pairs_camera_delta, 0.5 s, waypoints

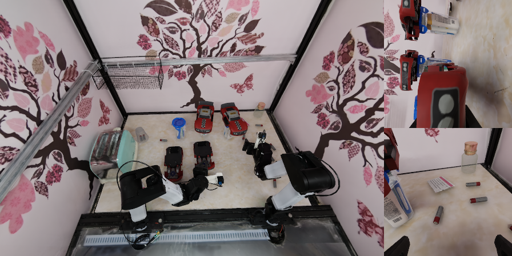R 368 80 913, 15 -53 83, 99 13 -10, 92. L 69 195 822, 35 -54 77, 10 83 54, 36. Camera 860, -3 -65 -76

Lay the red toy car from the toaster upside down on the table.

R: position x=+0 y=+0 z=+0 | L: position x=-11 y=+17 z=+18 rotation rx=-0.5 ry=-2.1 rz=+1.6 grip=-36
